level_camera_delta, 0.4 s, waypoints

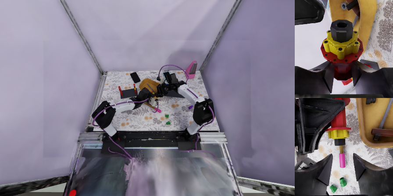R 79 795 501, -72 66 22, 56 36 75, 45. L -13 822 544, 47 54 69, -31 84 -45, 34. Camera 958, -2 86 51, 100 2 0

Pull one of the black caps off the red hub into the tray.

R486500502497499502499 L512471508511504491466
